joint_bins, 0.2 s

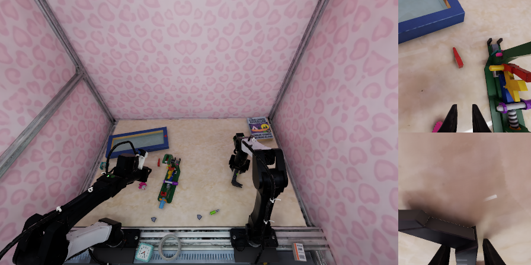R joints 3 111 72 -55 -2 26, 325 -278 16, -8 4 -100, -38 -93 0, 39. L joints -16 65 32 -16 6 -5, 289 200 98, 58 -29 -76, -28 -95 14, 19. Camera -114 -80 884, 64 1 -77, 0 -100 -2

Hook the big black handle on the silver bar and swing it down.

128 128 128 128 126 129 108 128 128 128 128 128 128 49
